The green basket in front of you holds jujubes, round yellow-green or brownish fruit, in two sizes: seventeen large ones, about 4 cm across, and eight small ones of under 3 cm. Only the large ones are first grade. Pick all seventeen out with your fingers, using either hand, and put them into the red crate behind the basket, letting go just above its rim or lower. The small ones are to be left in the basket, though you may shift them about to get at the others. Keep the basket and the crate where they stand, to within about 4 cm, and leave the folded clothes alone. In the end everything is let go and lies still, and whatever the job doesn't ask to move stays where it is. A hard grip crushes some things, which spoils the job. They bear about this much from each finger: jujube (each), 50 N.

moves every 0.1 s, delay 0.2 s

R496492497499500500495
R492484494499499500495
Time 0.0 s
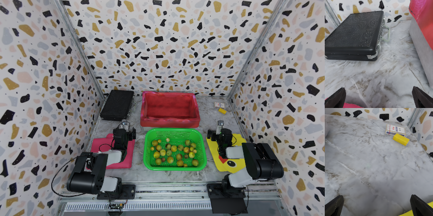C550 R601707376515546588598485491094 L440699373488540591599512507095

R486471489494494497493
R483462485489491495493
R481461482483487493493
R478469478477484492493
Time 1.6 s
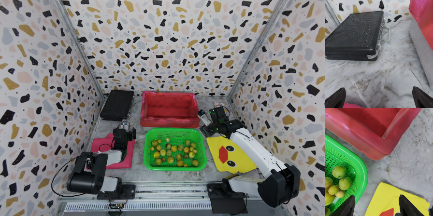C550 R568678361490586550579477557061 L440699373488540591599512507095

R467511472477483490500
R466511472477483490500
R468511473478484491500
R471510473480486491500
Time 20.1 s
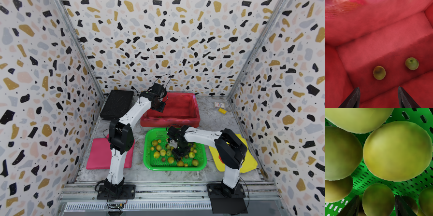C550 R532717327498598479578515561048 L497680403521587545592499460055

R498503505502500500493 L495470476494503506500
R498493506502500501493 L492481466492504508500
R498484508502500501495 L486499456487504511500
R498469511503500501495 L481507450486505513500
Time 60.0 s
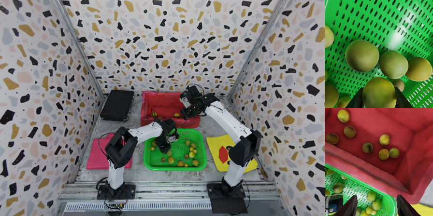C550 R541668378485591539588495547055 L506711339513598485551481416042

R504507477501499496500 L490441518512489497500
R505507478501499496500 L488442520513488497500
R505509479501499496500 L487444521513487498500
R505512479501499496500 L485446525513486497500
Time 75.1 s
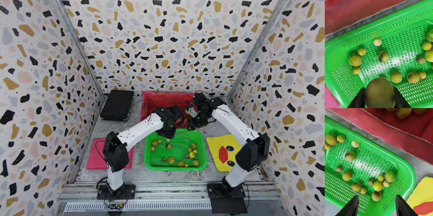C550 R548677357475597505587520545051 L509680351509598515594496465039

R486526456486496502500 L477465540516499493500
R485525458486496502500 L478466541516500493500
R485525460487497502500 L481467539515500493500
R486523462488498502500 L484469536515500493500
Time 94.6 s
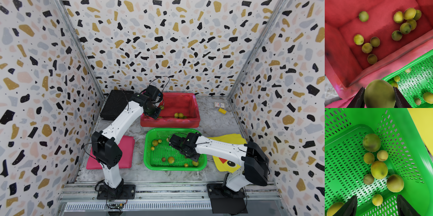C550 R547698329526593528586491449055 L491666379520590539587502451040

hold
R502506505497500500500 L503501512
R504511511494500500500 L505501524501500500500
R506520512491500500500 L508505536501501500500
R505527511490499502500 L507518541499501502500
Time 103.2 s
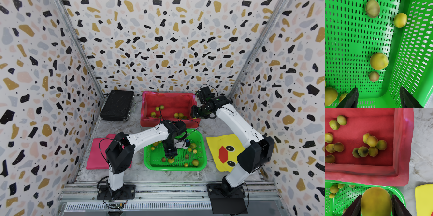C550 R553667378483589541598517504040 L517698328511598485516483403060

R479502530502486494500 L507529498508507507500
R478506529502483492500 L501532502507504506500
R477510525502481491500 L497535503505502505500
R479518521502480491500 L496533502504501503500
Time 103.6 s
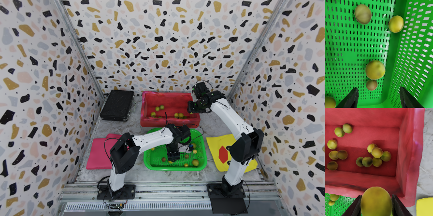C550 R548667389481588543598515512040 L521703326507599488510487401060

R481524519502480491500 L498529502503500502500
R484530517502481491500 L500524502503500501500
R483531519504481492500 L500521502
R484527518504483494500 L499518501
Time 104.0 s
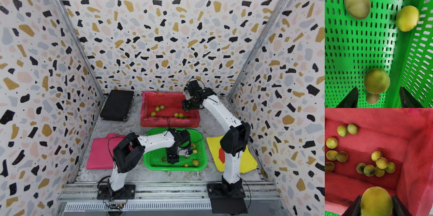C550 R541673397481589541596507528040 L520712325504599489509489401060

R485523516504485495500 L498515500
R489514510504490497516 L497512500502500501495
R492504506503493498516 L496510500502500502495
R494490498503495499510 L495509499502500502493
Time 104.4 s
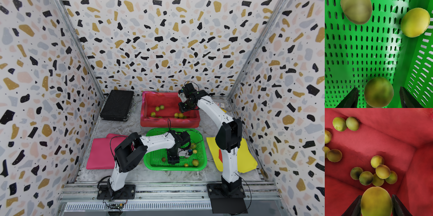C550 R538683402481590539591501541043 L521715326505599490509490401059

R497483491501495499500 L495508499501500502493
R501474481498493497500 L495508499501500502493
R505465473496490495500 L495507499501500502493
R506468473495491495500 L494507499501499503493
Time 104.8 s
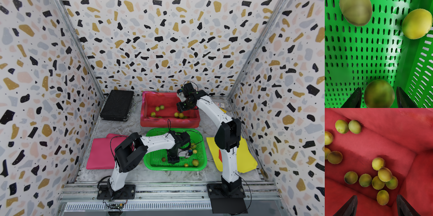C550 R537681403480589541590500545055 L521716326506599491508490401050

R514476465493489494500 L495506499501499502493
R522485458490488493500 L497504500501499502493
R531490453489486492500 L497495500500500502495
R535487451489485492500 L496486500500500502495
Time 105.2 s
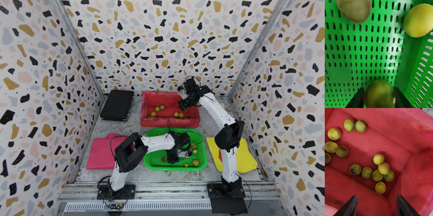C550 R539672398480591538586497551055 L520717326505599491508491401043

R539489454490485493500 L496471502500498501506
R537493458490485493500 L497457504501497500500
R528498463491486494500 L499455505502496498500
R524500466491487494500 L497448507504493496500
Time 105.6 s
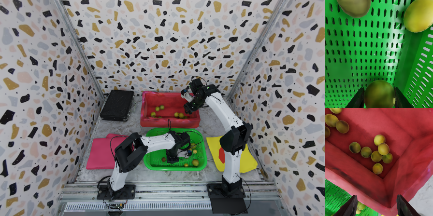C550 R548669388483595528579496561055 L519715326502600491508491401042

R522501466492487495500 L493445509505489495500
R524500465492487495500 L492441512506486494500
R519497471494490496500 L493452512505488495500
R518497469493490496500 L491454515505486495500
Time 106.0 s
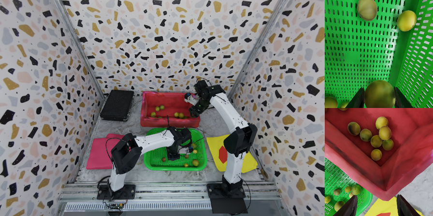C550 R556671381486597519571496570055 L519702328505600495514494401042

R518501466492489496500 L488455518505485495500
R521504462491488495500 L487451521506483493500
R522505458491487494500 L485447526508482492500
R519506456491486494500 L484447528509481491500
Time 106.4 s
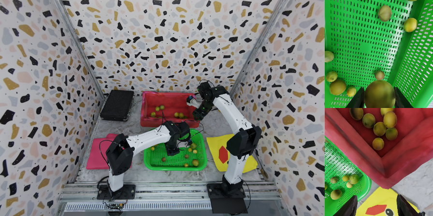C550 R561672375489599513565497576055 L517693332509600499526497404042

R516505459492488494500 L485455524508484492500
R513509456491487493500 L483460526508483493500
R510513453490485492500 L482463529508483493500
R506518449489484491500 L481463535509481491500
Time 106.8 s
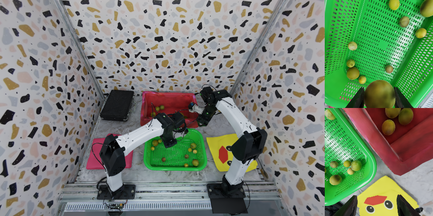C550 R564674367492599506557499582055 L513683339513599506540500408042

R499519448489483491500 L479463538510481491500
R494519450490483491500 L479465539511481490500
R491520453491484492500 L481466540512482490500
R490520457491485492500 L482468542513482490500
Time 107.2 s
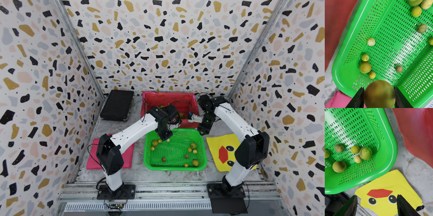C550 R564682353500600494544505590055 L505678351515598514557503418042

R489520458492486492500 L483468544513483489500
R489520460492487492500 L484469544513484489500
R491519461493489493500 L485471542513485490500
R497511471495493494500 L491474531511490492500
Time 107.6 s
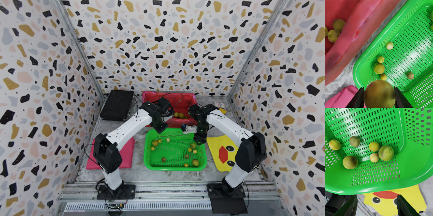C550 R558689341509599487529510595055 L498675362517596523570505429042

R499510474495495495500 L493476528510491493500
R500508476495496495500 L494478526509492494500
R501509476495496495500 L494480526509493494500
R502508477495496495500 L494482525508493495500
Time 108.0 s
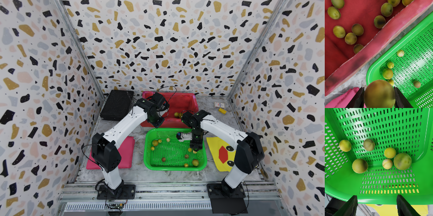C550 R554693336512598485523512597055 L495672368518594529576506435042

R504508479495497495500 L496484522507494495500
R504507479495498495500 L497484521507494495500
R505507480495498495500 L497484519506495495500
R505506481495499495500 L497484519506495496500
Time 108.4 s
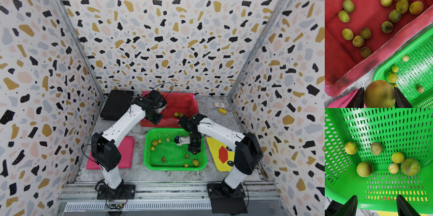C550 R552695332514598485519513597055 L493671372518593532579506439042

R506506481495499496500 L497484519506495496500
R506507481495499496500 L497485518506496496500
R506507481495499496500 L497485516506496496500
R506504483495500496500 L498485515506496496500
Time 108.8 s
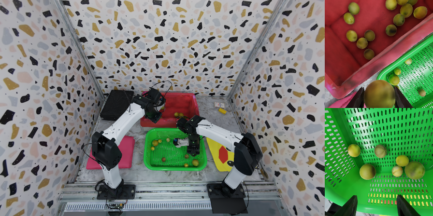C550 R550697330516598484518513598055 L491670375518592534581506441042

R507502485495500496500 L500485513506497496500
R508502486495500497500 L501486512506498496500
R508501486495500497500 L501486511506498496500
R508501486495499497500 L501486511506498496500
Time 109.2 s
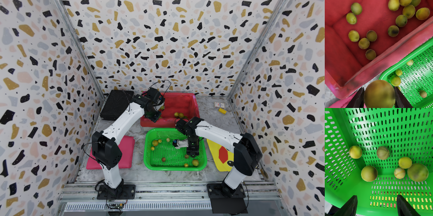C550 R550698329516598485518513598055 L491670376518592534581506442042

R509501485495499496500 L501486510505498496500
R508500487495499497500 L501487509505498497500
R507499490496500497500 L501489506504498498500
R505498493 L501494503
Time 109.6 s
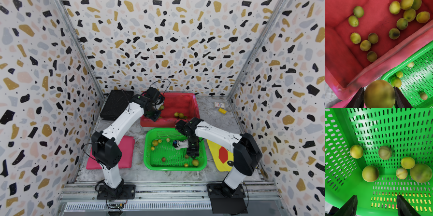C550 R551699328517597483518514597055 L491668378519591537582506443042

R504498496 L500497500
R502498498 L500498500
L499498500
hold
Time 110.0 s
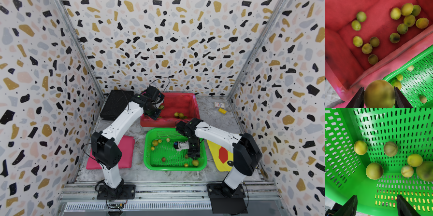C550 R552699326519596480518516597055 L491667379520590539583506444042

hold
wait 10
R501510498 L503499511
R502520496 L505499523501500499500
R504531494 L508503535501500499500
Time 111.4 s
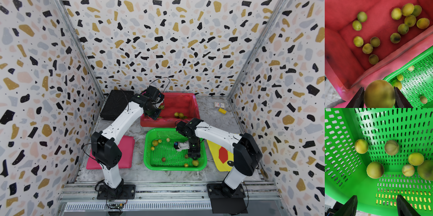C550 R552699326519596480518517597055 L491666379520590540583506444042

R504536495 L507515540498499500500
R502536498502500502500 L507526540497499501500
R500534500503500503500 L508529538497500501500
R499530502503500503500 L507534534498500501500
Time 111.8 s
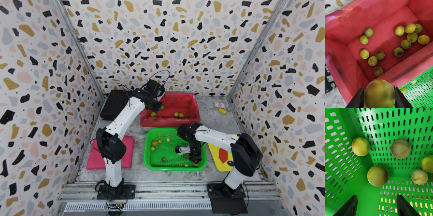C550 R556708322522595478519518597055 L494662393521586546585507447042

R498526502503500503500 L507537534499500500500
R498521502502500502500 L507543531500500500500
R498518502 L508545531
R498514502 L508544527501500499500
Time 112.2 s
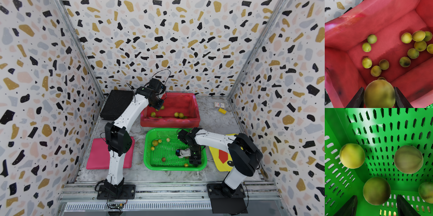C550 R556714321520596480518517597055 L495670402520586547585508449042

R499512501 L506545524
R500511500499500500495 L503538516499501500514
R502511498499500499495 L502529511498501500514
R502510498499500499493 L501516501497501500508
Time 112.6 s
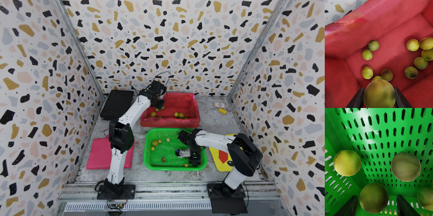C550 R555716322518597482518515597053 L497677409521584550586508450047

R502509498498500499493 L502507495497502501500
R501509499499500499493 L501496486495505504500
R501509499499500499493 L500483478493508506500
R501508500499500499493 L498484480493507506500
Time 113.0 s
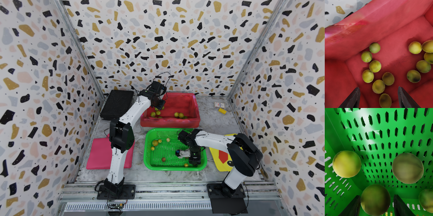C550 R556716322518597481518515597045 L497677409521584550586508450055

R499498502499500499493 L496493471491509509500
R497488503499500499495 L493509460487511512500
R494474507500501500495 L490514454486512513495
R492461509502502501506 L489507454488512512495
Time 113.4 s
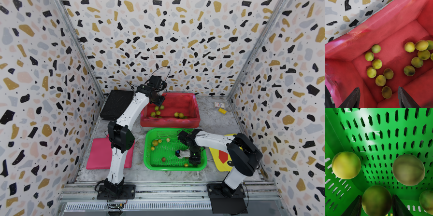C550 R556716322518597481518516597042 L496666406522584550583511445055

R494460507502503501500 L488503460491510510500
R498456506503506502500 L488504464492510510500
R499453508505509504500 L488510465492510510500
R498448511507512506500 L488513464491510511500
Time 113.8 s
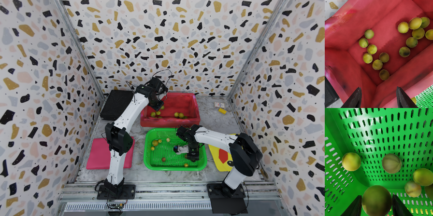C550 R552709325516597483519513597042 L494665395518589541576514437051

R499460508506509505500 L491512472492508509500
R500462510506511506500 L491510472493508509500
R501461512507512506500 L489512469492509509500
R499459516508513508500 L488513466491510510500
